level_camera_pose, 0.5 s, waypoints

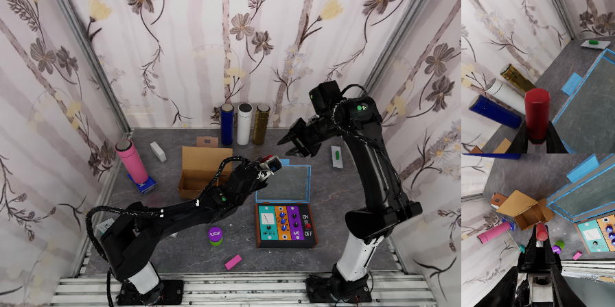R 175 535 455, -53 82 22, 65 56 -51, 38. L 116 638 470, 50 23 84, 63 57 -53, 19. Camera 882, 1 78 62, 100 -1 0
R544634364447582522565556449038 L529659368550523584563557447019

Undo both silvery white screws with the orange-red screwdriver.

R543635367448582524565556449038 L531650369555511583564558450005
